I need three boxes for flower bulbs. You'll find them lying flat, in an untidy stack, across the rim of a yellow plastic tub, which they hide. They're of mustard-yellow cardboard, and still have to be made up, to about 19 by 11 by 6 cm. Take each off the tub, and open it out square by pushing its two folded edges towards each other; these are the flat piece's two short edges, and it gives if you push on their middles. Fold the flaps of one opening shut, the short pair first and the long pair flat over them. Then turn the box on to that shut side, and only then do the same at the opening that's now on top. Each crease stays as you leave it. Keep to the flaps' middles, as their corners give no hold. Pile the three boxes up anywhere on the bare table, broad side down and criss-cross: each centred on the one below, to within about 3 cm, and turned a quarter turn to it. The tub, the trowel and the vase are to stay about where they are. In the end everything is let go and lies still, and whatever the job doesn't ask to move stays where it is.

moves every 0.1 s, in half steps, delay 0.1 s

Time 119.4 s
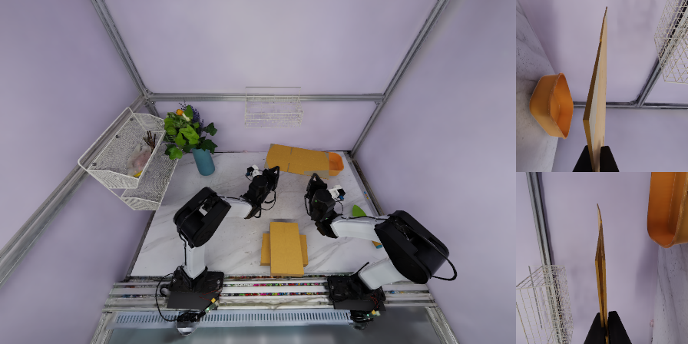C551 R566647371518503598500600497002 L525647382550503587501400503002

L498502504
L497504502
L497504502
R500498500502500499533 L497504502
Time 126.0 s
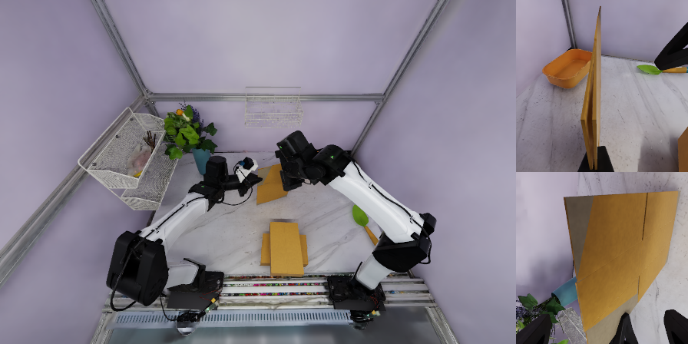C551 R522617356479577560524564427086 L505632354590527534534505406001

R495576519462492484500 L501530504500500500499
R503594500454492481500 L501538504
R505576491462492484500 L501540504
R511580476459494484500 L501540504
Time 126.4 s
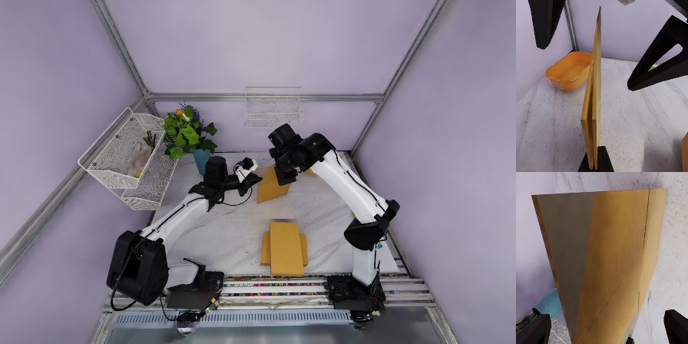C551 R520628362484587547528550418086 L505633355590526535534506406001

R519586457455494482500 L501540504498502501499
R517568461463496486500 L500538503
R513556472474496490500 L501536502
R511546478483498495500 L501532502
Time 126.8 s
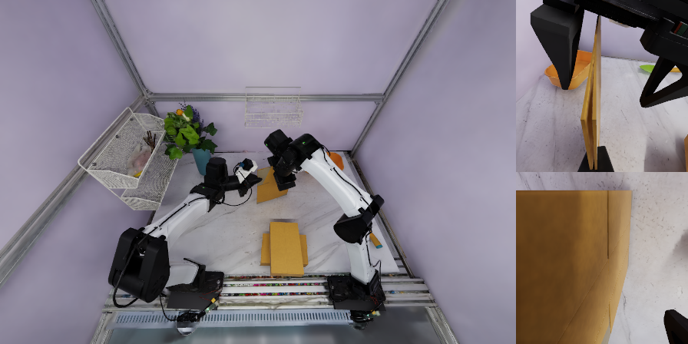C551 R521637358489594533532535412086 L505635355590526535534506406001

R510538484490498497500 L503528500
R506526488493498501500 L503516500
R507520487492498499500 L504510502503500500517
R509520485490498497500 L504510502503500500517
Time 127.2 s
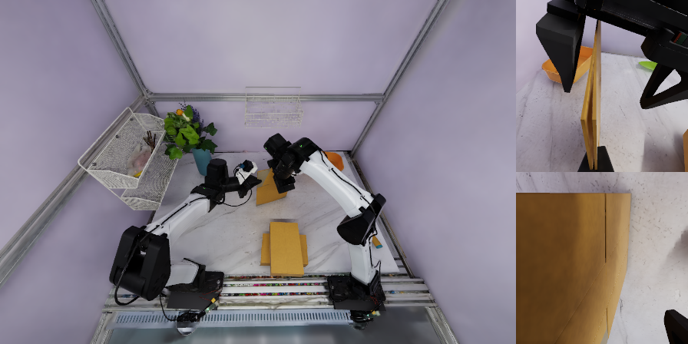C551 R521640358489594532532534412086 L505637355590527534534505406003

R509522485490498497500 L503510500501500502535
R512524483489498496500 L502518499497500502523
R513524482489498496500 L487520493493500503530
R512520483489498496500 L473516488494500502519
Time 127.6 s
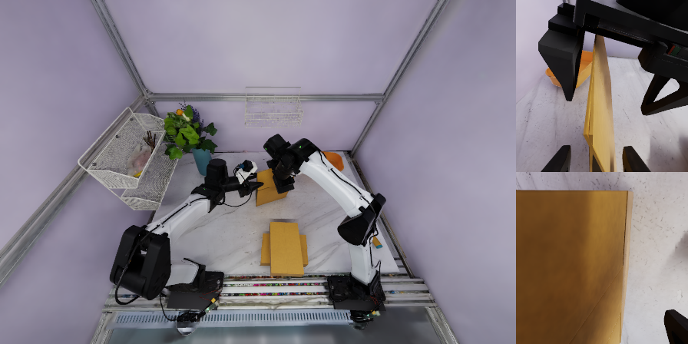C551 R521642358489594532532534412086 L505637356590525535534508406044

R512518483490498497500 L450510479494500502510
R512512486493498498500 L429504469
R510514487493498498500 L451520458509502498500
R510510487 L483544450519508495500
